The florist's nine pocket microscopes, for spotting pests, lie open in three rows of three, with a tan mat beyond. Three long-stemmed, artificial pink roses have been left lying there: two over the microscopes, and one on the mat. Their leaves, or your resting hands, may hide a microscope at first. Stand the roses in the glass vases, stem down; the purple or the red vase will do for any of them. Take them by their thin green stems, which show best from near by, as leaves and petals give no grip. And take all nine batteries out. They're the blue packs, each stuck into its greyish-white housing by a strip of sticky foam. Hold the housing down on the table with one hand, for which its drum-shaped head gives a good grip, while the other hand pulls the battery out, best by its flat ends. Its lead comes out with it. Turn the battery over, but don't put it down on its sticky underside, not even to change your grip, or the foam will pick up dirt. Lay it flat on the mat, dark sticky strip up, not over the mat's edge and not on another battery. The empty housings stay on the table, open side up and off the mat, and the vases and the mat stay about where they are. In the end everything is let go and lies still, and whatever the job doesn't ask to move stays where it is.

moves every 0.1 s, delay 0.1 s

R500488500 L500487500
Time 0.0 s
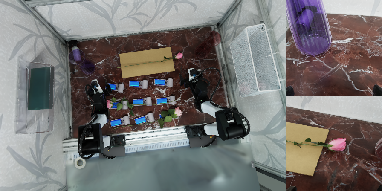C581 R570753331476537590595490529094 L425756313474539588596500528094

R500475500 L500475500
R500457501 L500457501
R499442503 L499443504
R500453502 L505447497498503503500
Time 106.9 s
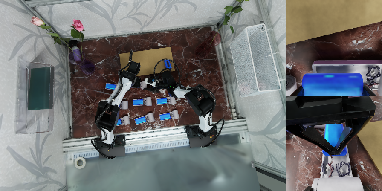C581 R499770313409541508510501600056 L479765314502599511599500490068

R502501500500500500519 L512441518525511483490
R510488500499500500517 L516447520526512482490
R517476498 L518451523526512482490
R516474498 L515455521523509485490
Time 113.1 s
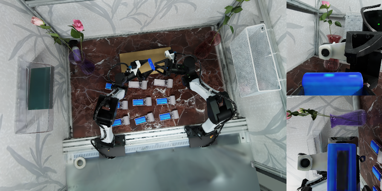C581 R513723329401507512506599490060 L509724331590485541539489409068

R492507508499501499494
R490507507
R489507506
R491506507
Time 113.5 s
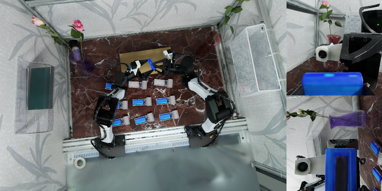C581 R511723330401508513506599490055 L509724331590485541539489409068

R494504507
R497504507
R498504506
R498504506
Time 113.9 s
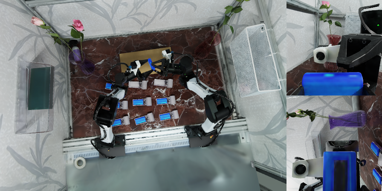C581 R509724330401508513506599490055 L509724331590485541539489409068

R499503504499500499460
R500502502499500499460
R500501501500500499464
R500501501500500500464
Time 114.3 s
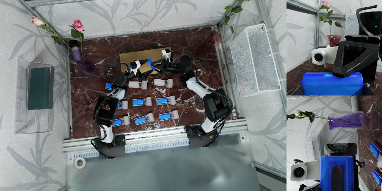C581 R509724331401508513507599489037 L509724331590484541540489409068

R500501501500500500464
hold
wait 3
L501501499500500500519
L501501499500500500519
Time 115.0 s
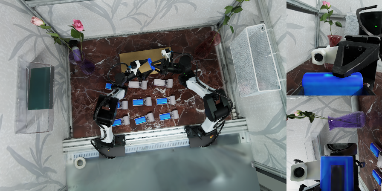C581 R509725331401508513507599489037 L509724331590484541540489409070

L500501500500500500514
R501496499
R501495499 L500502500
R501495499 L500502500
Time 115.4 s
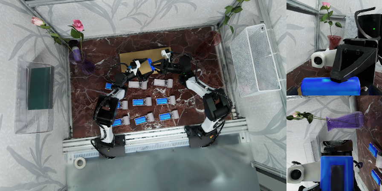C581 R509726332401509513508599488037 L509724331590484541540489409085

R509499502503500496490 L487505494498500501500
R517502504505500492490 L473508488497499502500
R522505506506500489490 L463510481496499503500
R520498504506499491490 L468501484
R514498505509498488490 L469489484498498505500
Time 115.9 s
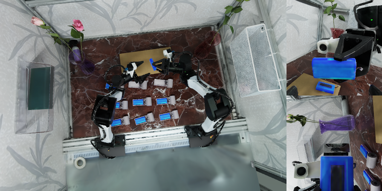C581 R513730334403517515515598488037 L501730329589489545543484411085

R509502506510497485490 L469487481496497508500
R507503506509497486490 L472492481494498509500
R508511508509498482490 L467500484489495511500
R511520510509499478490 L465511485484494513500
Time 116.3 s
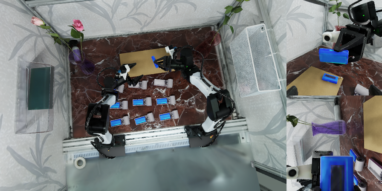C581 R515730337405527515527596498037 L492726325587495549548485414085

R513526515509500475490 L462519481479493515500
R515534516509500473490 L459519479477493516500
R516541516507500471490 L460522477476493517500
R517543515506500470490 L461525477474492517500
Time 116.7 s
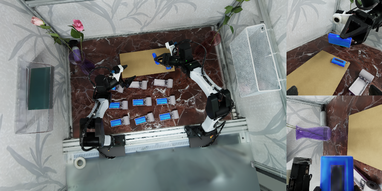C581 R517733343413544521547588510037 L479727322581515557559481421085

R516539515507500470490 L462523478475492517500
R516536515508500471490 L462522477476491516500
R515534514508499471490 L462522475476491516500
R513534514508499471490 L463522473477491516500
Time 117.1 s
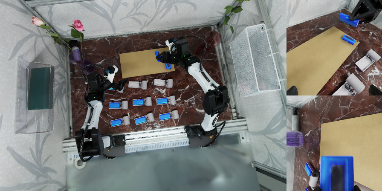C581 R522741350426562527567573515037 L468732319572537559568476431085

R513534514508499471490 L465520473477491517500
R514533514508499471490 L466518473478491517500
R515532516508500471490 L467517473479491517500
R515531517509500471490 L466517474479491517500
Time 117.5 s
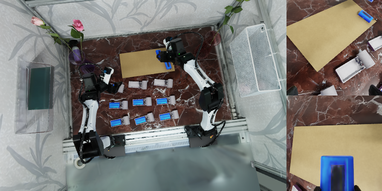C581 R525750357448578535585547523037 L456740314557562554580475445085

R516532517509500471490 L467519473479490516500
R516533518509500471490 L468520474479490516500
R516535516507500475490 L471521475480490514500
R515534514506501479490 L476520478481491512500
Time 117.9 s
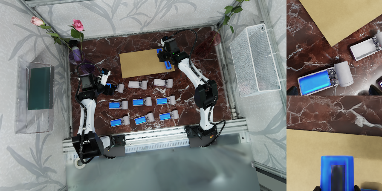C581 R528759363468585543594521527037 L447745309540579546588481457085

R513531511505501483490 L480516481484492510500
R509524511505501487490 L483512484487494508500
R504514509504500492490 L489507488491495505500
R501509507503500495490 L490506489492495504500
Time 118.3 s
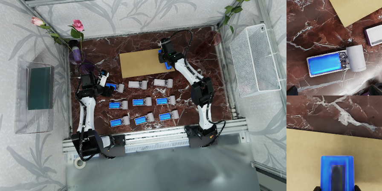C581 R532768365483587546596505527037 L441750305528589537592486464085

R499507505503500497490 L490505489492495504500
R499507504503500498490 L490505489492495504500
R499510502 L491505490492495503500
R499514500 L492505490492495503500
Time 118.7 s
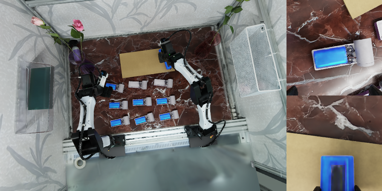C581 R532769367485586548596502527037 L439752304522591534594489466085

R500517498 L492504490492495502500
R501520496498500497490 L492504489492494502500
R501519495498500497490 L494502490493495501500
R501517495498500497490 L496501491495496500500
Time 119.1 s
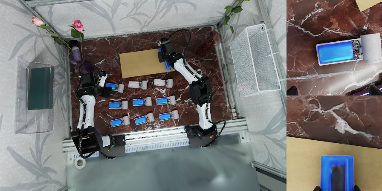C581 R532769369485585550596501527037 L436754303517594529595492469085

R501514495498500498490 L498499493496496499500
R501514494498500498490 L499499493496497499500
R501514494498500498490 L499498493496497499500
R501514494497500498490 L500498494497497499500
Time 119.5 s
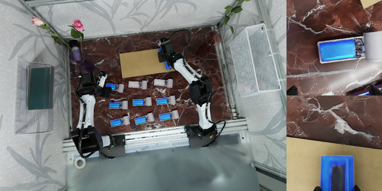C581 R532770369485585551596501528037 L435754302516595528595493470085

R501512494497500498490 L500499495497497499500
R500509496 L500499496498498499500
R501504497 L500499497
R501501498
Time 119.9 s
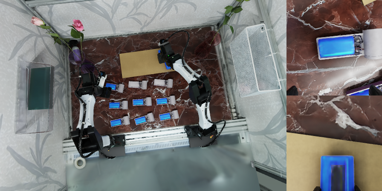C581 R532773368486586549596500528037 L436754301516595526596491473085

R502501498
R502501498
R501500499
hold
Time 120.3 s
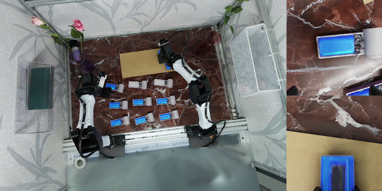C581 R532774367486586549596500528037 L435754301516595525596491473085

hold
R500498501
R500498501
R500497502
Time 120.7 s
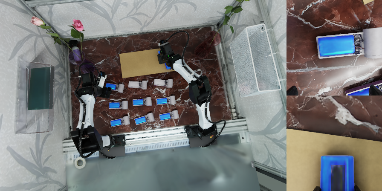C581 R532774367487587548596499528037 L435754301516595525596491473085

R500497502
R500498502
R500498502
R499497502
R499497502
R499498502
R499498502
R499498501
R500498501
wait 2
R500499501501500500514 L501501500
R500499501501500500514 L503503500499499501500
R500495501501500500513 L504505500498499502500
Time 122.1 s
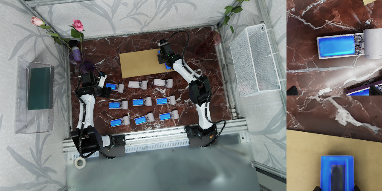C581 R532774367487587548596499528043 L435754301516595526596491473085

R500492500 L504507500497498503500
R500479499 L505509499496498503500
R501467497 L506510499495498503500
R495457491501497502500 L505511499495498503500
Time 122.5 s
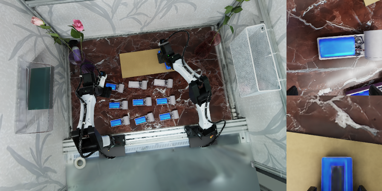C581 R532772368487586549596499528049 L436754301514596526596493474085

R490449485503493503500 L504512499495498503500
R484443481504490505500 L503513499494498503500
R484457482503490504500 L502513499495498502500
R478476473502488504505 L502513499495498502500
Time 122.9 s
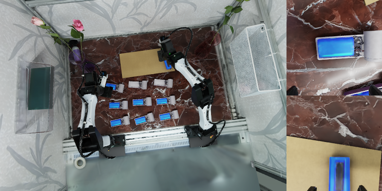C581 R530758367483583553595500531050 L437755301512596524597494476085

R473493464501485504505 L503512500495498503500
R468498460501483505500 L504513499495499503500
R462493462505482508505 L504514499494499503500
R459485467508482510505 L503513500494498503500
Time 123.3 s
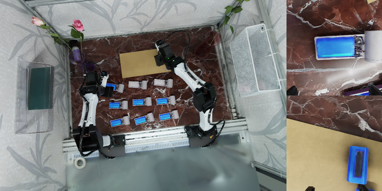C581 R525757359477583550592502540054 L437756301510597523597495477085

R459484467509482511500 L503513500495498503500
R469484479508486509500 L503510500496499502500
R469487477508486509505 L503509501496499502500
R468488475508485509505 L503510500495499503500
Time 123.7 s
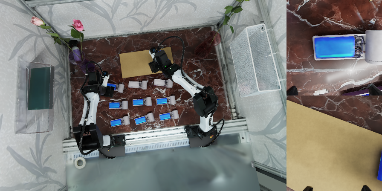C581 R513757349462578550584506554060 L438758301509597521597496478086

R464490467508483509500 L504511500495499503500
R470488474507486508500 L503511500495499503500
R469487474507485509500 L502510500495498503500
R469486473508485510500 L502510500495498503500
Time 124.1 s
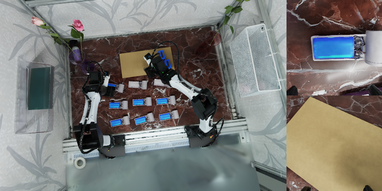C581 R504758341452574548576507564063 L439759301507598520598497479086

R465488467508483510500 L503511500495498503500
R471488472506486508500 L503510499495499502500
R469487472507485509509 L502509499496499502500
R470487471507485510509 L501508500496500502500
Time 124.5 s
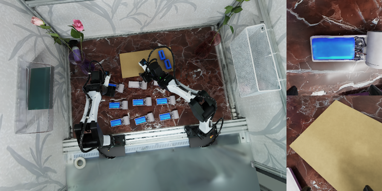C581 R496758334443568545567508574065 L439759301506598518598498480086

R467489466508484510500 L502507499496500502500
R473489471506486508500 L502507500496500502500
R471488471507485509500 L502508499496500501500
R471490471507485509500 L501507498497500501500
